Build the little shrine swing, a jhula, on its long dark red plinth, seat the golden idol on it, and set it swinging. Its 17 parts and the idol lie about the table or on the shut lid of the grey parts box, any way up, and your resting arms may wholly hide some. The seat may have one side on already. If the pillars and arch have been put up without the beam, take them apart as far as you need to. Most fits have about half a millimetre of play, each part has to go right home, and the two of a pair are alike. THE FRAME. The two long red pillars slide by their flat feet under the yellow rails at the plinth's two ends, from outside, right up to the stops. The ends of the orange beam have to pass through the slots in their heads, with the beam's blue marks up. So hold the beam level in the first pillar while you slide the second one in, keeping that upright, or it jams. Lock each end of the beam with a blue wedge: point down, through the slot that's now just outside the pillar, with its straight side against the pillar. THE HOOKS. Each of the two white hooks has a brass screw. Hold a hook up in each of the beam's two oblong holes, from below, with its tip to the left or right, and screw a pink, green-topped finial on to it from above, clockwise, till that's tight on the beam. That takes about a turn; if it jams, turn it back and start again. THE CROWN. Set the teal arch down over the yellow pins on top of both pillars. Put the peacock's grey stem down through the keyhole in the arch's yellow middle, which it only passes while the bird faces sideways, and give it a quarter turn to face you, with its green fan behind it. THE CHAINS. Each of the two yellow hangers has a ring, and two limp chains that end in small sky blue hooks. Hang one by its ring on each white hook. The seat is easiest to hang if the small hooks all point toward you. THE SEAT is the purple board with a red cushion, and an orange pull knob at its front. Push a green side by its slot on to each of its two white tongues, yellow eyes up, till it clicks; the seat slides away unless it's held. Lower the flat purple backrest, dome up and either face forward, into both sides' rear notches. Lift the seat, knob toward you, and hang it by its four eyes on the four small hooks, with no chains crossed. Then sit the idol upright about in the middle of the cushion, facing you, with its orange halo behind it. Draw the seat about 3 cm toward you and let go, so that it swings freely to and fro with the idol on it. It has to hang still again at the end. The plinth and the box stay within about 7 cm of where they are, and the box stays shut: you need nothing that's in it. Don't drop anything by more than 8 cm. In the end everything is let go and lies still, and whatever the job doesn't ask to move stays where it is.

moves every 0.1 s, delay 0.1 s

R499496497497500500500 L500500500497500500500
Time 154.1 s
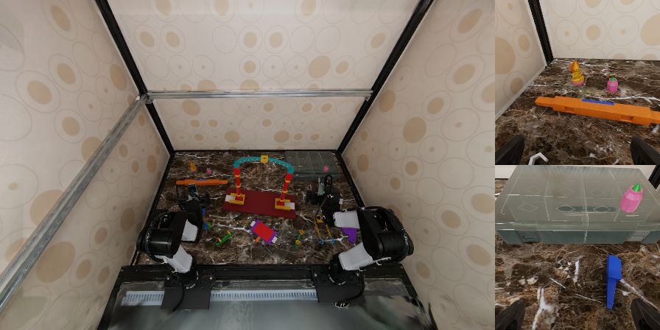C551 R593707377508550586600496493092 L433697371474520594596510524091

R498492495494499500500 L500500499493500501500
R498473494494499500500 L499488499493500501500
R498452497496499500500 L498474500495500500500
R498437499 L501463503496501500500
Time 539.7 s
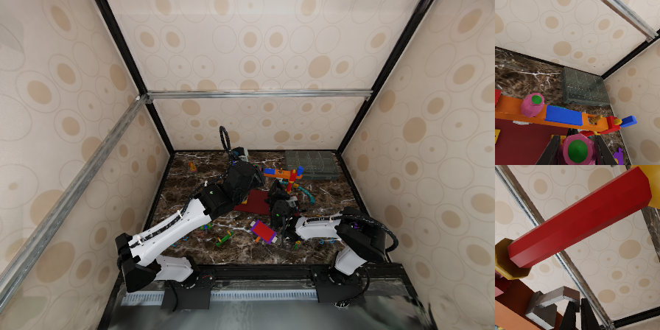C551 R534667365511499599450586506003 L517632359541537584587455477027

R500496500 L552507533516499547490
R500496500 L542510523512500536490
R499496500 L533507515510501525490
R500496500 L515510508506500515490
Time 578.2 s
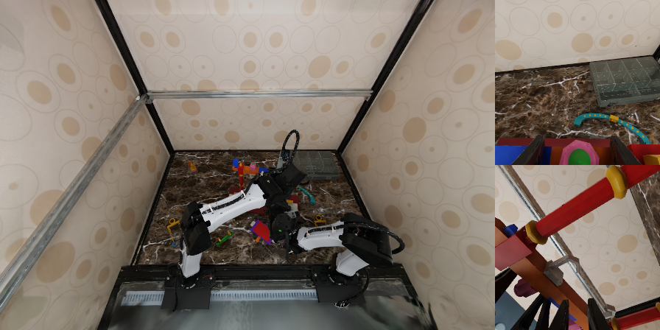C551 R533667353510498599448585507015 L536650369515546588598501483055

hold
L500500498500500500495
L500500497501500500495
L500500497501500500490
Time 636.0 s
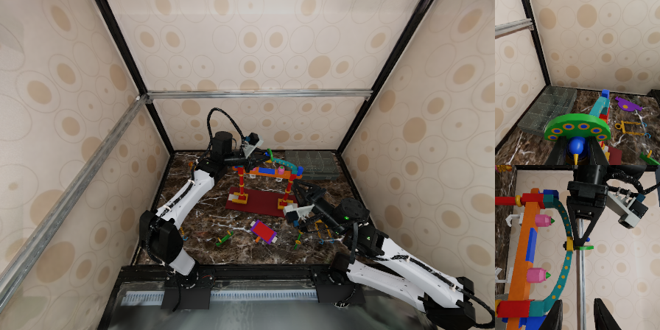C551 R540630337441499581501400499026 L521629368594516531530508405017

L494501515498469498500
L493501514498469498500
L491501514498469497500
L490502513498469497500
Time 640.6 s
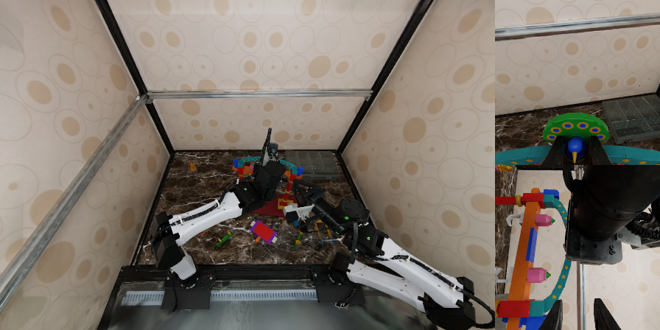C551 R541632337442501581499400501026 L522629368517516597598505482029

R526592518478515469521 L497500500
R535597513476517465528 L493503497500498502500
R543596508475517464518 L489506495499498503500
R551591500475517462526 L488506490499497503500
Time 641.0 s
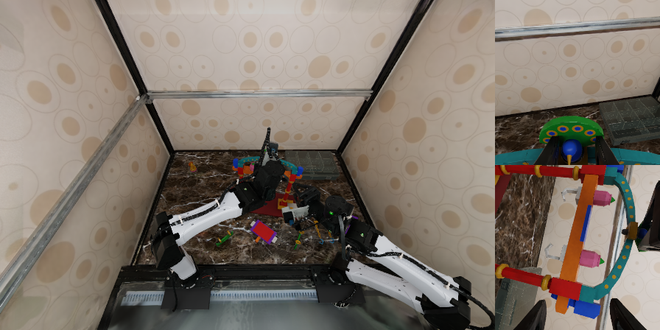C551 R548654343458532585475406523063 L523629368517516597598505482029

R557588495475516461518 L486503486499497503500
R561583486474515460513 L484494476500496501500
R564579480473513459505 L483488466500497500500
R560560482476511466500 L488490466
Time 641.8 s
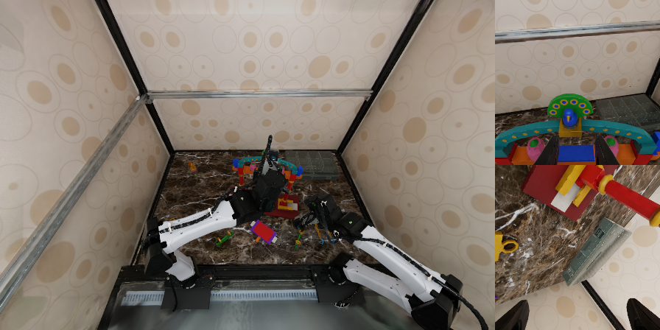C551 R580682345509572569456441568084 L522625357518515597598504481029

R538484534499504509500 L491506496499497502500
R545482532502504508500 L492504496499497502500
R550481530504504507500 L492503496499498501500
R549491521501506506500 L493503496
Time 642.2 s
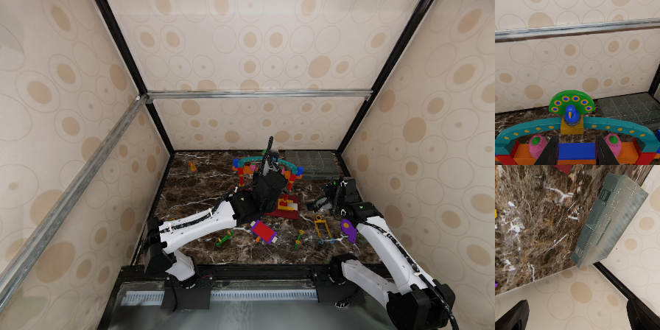C551 R600675356515570569474435571084 L521627357517515597598505482029

R545499514498507505500 L494501497
R517528499485508506500 L496499498
R494552487473510507500
R474569476464511505500
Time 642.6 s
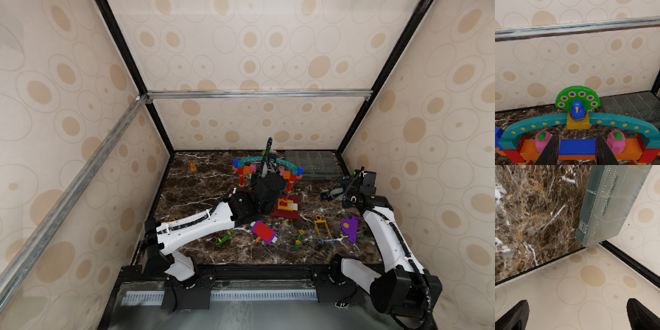C551 R606681359517579559485443580084 L519627356516516597598505483029

R470576466460514501500
R472571456460516493500
R476565449461516486500
R483552450467513483500
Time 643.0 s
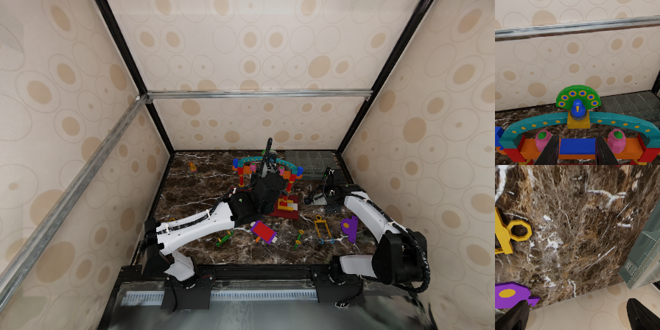C551 R592704352524594526490476597084 L519627356516516597598505483029

R488540453472509482500
R498522465481506486500
R503509476488503491500
R508502482491502494500
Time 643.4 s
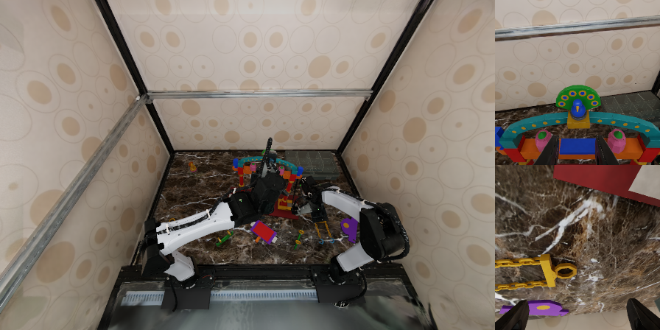C551 R586711347532594514492488599084 L519627356516516597598505483029

R510501482491501495500
R510502481490500495500
R511503480490500495500
R510503480490500495500
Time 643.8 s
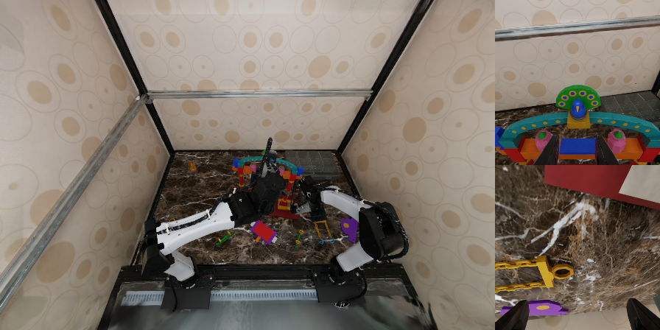C551 R586710347532594515493487599084 L519627356516516597598505483029

R511503479490500495500
R509503481490500495500
R508503484492500496500
R506503487494500497500
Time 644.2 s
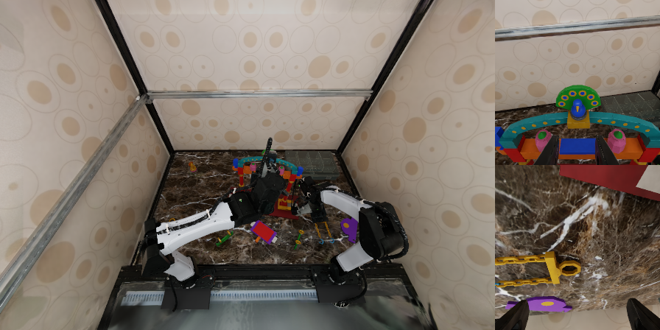C551 R588711344535593509493493599084 L519627356516516597598505483029

R504502492496500498500
R502502495
R501502497
R500502498
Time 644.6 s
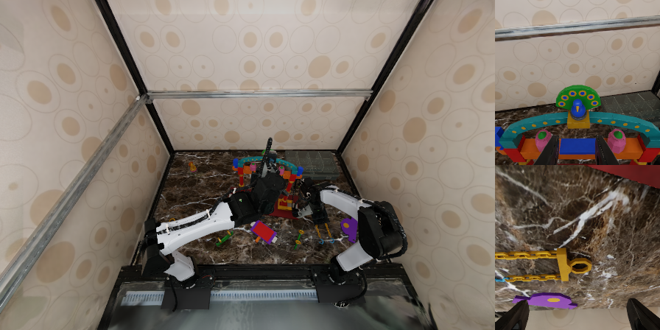C551 R589711343537593506493496600084 L519627356516516597598505483029

hold
hold
R502507503501499501500
R504512506
R507518509501499502500
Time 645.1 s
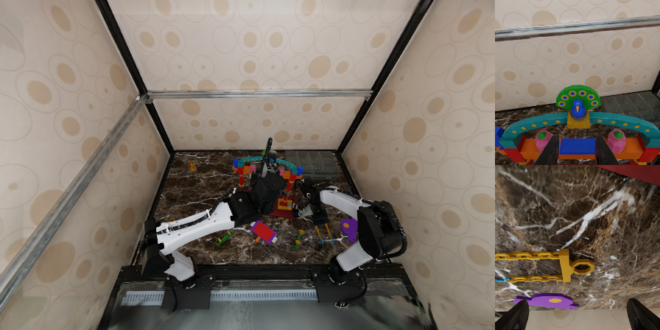C551 R590712342537593506494497600084 L519627356516516597598505483029

R507520511500499502500
R504515510
R502514509501498502500
R502512508501497502500
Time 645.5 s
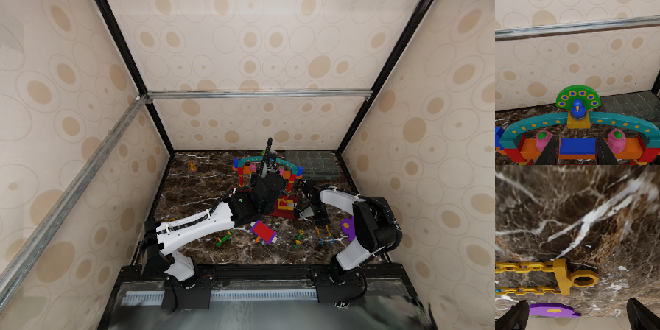C551 R593718343537593504495498600084 L519627356516516597598505483029

R502512507501498502500
R502511505501498502500
R500510504501498502500
R500510503
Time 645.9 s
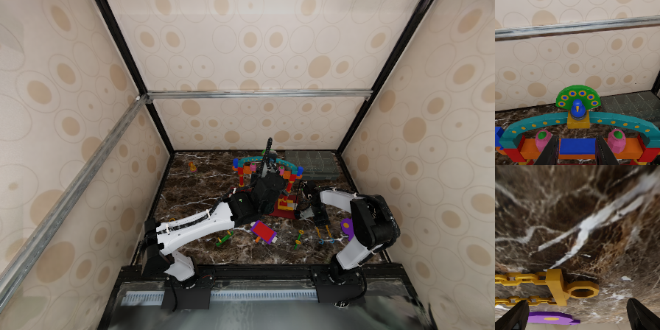C551 R594721343537593503495498600084 L519627356516516597598505483029

R500509504
R500506502500498501500
R499504501499498501500
R498503500
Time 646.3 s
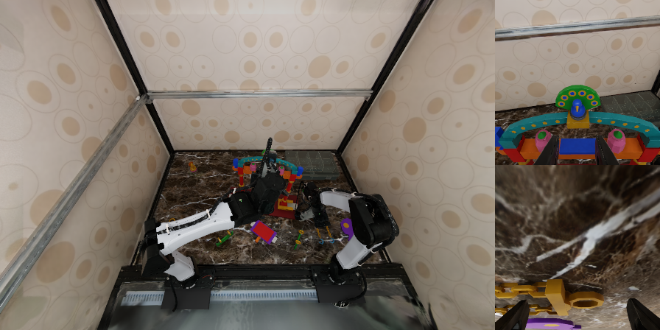C551 R595723343537593503495499600084 L519627356516516597598505483029

R498502501
R498502501
R498501501
R498501501
R498501501
R498501502
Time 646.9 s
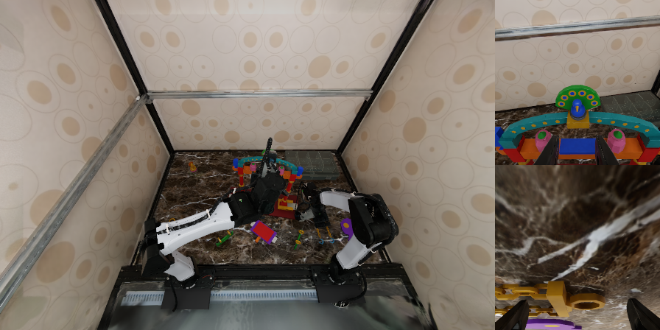C551 R595723343537593502495500600084 L519627356516516597598505483029

R498501501
R498501501
hold
hold
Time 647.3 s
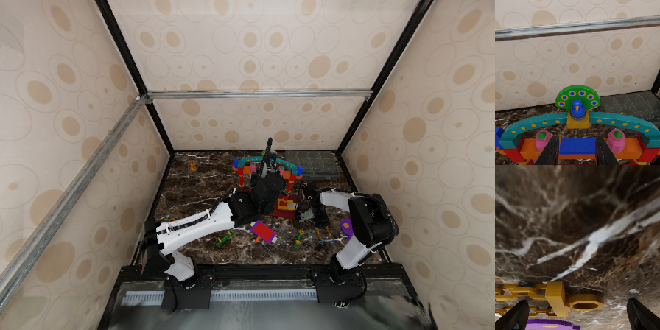C551 R594723343537593503493499600084 L519627356516516597598505483029

hold
R500501500
hold
hold
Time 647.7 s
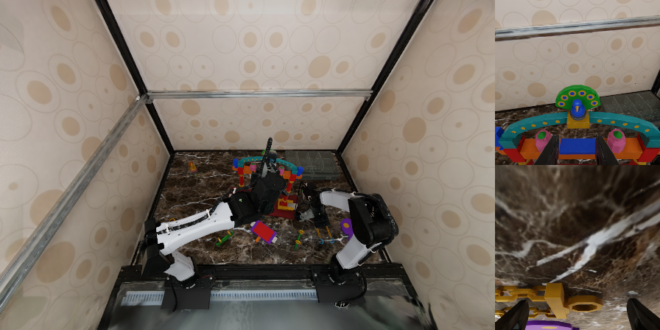C551 R594724343536593503493500600084 L519627356516516597598505483029

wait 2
R501500500499500501460
R501500500499500501460
R501500500500500500461
R500499501500500500481
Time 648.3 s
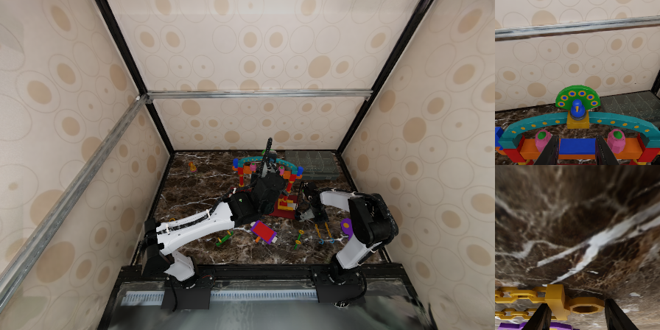C551 R594724343536593502493500600040 L519627356516516597598505483029

R500499500500500500487
R500499500500500500487
R500499501500500500487
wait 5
R499489499 L497502500495500499500
R498480498499499500490 L495504499491500497500
R498465494 L489514495483499495500
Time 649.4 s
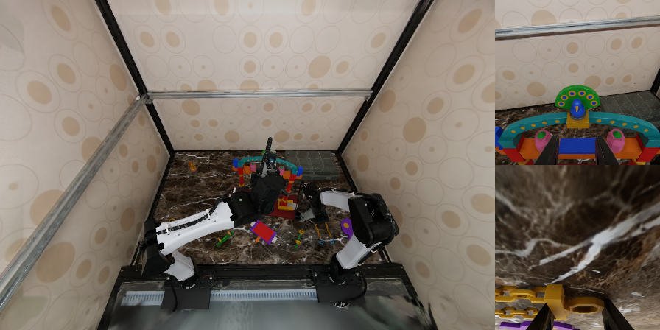C551 R595722342536593500493502600040 L519625356517518597598501482029

R500453492500498500490 L485528491477498494500
R502441489503498499490 L482542487470497494500
R503437488505498498490 L479550484465496493500
R495440490511496499490 L475556483460494491500
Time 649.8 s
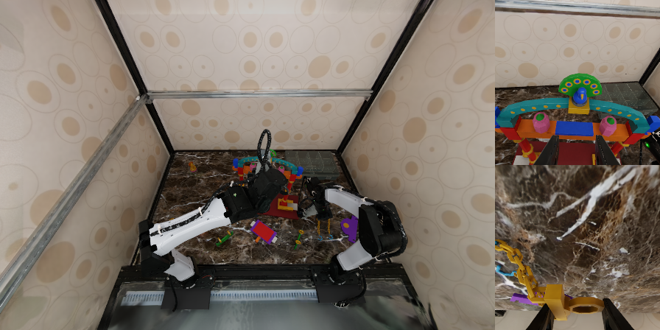C551 R594705342535593506492497600040 L516630352521539590598485484029

R487444493517495500490 L472562480457493490500
R476453496523493503490 L473557483462492492500
R468460501528493505490 L475548485468492494500
R463461504532492509490 L482528491480493496500
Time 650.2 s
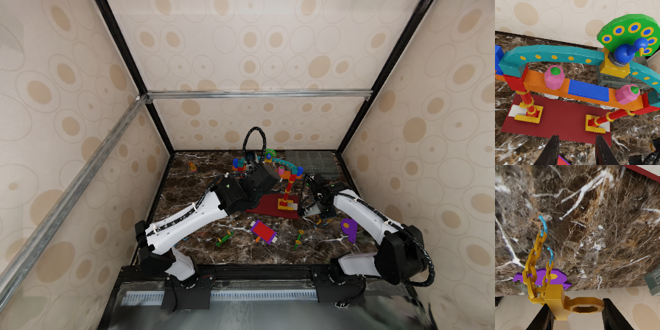C551 R587692340530592525482479596040 L510642349521562575596472496029

R460462506533492511490 L487514497490495499500
R456465517535492514490 L491506499495496500500
R450468528537493515490 L492504500497497501500
R444473533537493516490 L491504501498497502500
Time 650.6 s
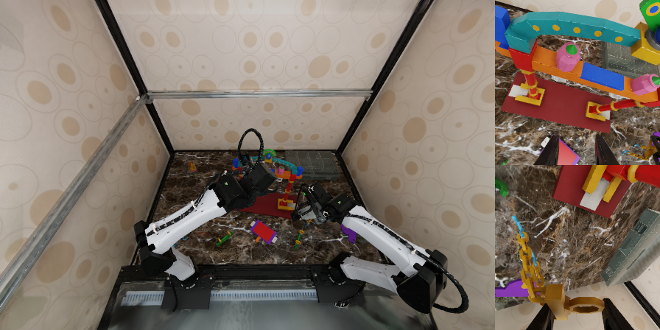C551 R570684340512582556469449580040 L509644348521567571595469501029

R439472534537492518490 L491504501498497503500
R436467529537492522490 L491505501498498503500
R435461523538493526490 L491504501498498503500
R435459520535492527490 L492504501498498503500
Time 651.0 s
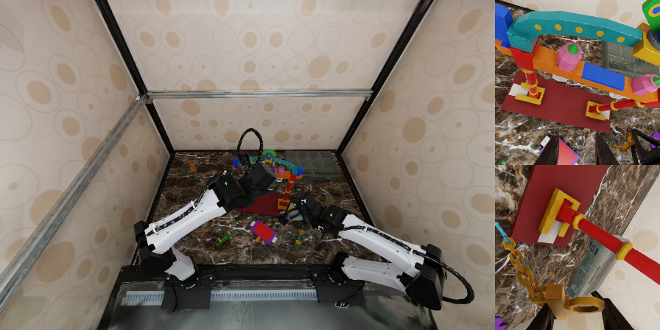C551 R552683344493566575465428560040 L508645348520568571595470502029

R437459518532492528490 L495503500
R444459524528493528490 L498502500
R449462528525492527490
R457460529525493526490 L500502501
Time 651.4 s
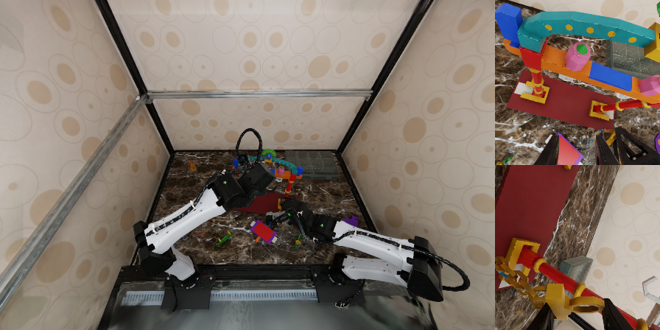C551 R538681348478551583471415544040 L506645347518569570596471503029

R459456527525491527490
R464451524527492527490
R468448521527492526490
R472447518527492525490
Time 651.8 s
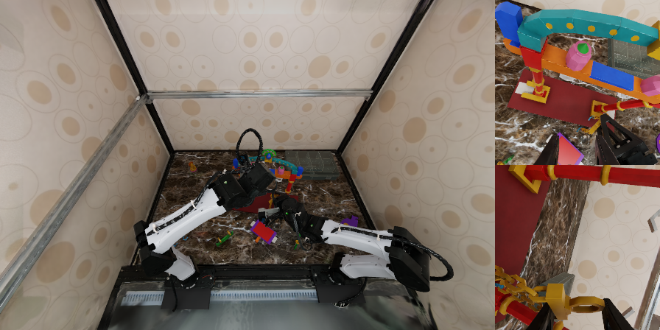C551 R528679355464533587479406526040 L507646348518569570596471504029

R476446517527492525490
R475441523526492525490
R473438528526493526490
R476444529522494523490
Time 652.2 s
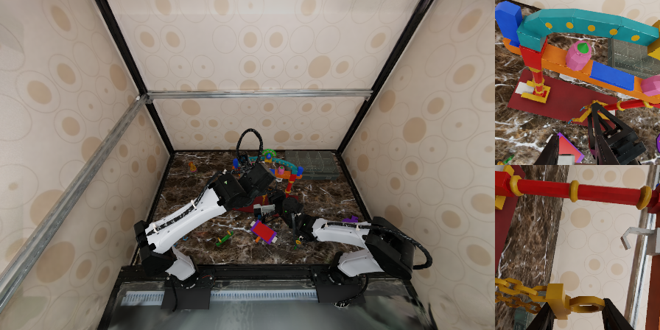C551 R523678362457520588485402515040 L507646348518569570596471504029

R478446528520496521490
R483449520517497519490
R486453513514499516490
R488457508512499514490
